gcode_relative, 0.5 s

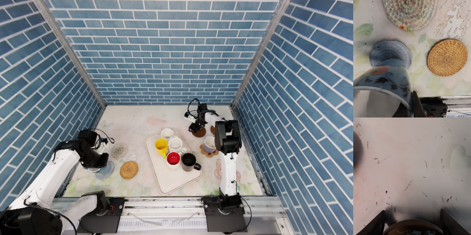R 499 -191 14, 25 38 -89, 83 -55 0, 71. L 180 323 120, 7 -3 -100, -1 -100 3, 6. Camera -56 -60 801, 64 -1 -77, -1 -100 1

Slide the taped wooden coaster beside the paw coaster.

T1 G91 G1 X-4.8 Y0.8 Z18.8 A-0.4 B2.3 C-0.5 S72.2
T2 G91 G1 X-6.6 Y-1.6 Z-6.4 A0.0 B1.6 C0.3 S0.0
